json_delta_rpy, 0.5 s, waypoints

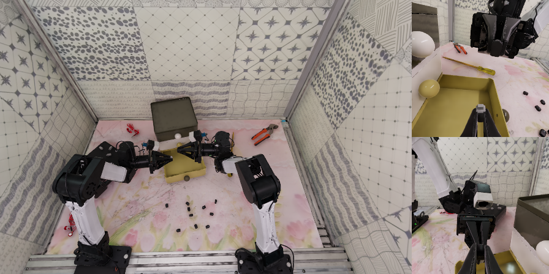R 381 42 193, -7 100 3, 100 7 -4, 11. L 375 96 124, 23 -97 -10, -95 -25 17, 9. Camera -91 -79 908, 61 2 -79, 4 -100 1

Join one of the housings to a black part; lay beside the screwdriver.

{"right": {"position": {"x": -3.3, "y": 8.1, "z": -2.0}, "rotation": {"roll": 0.2, "pitch": -1.8, "yaw": 2.0}, "grip": 0.00}, "left": {"position": {"x": 1.7, "y": -25.4, "z": 25.0}, "rotation": {"roll": -1.2, "pitch": -10.1, "yaw": -7.3}, "grip": 0.00}}
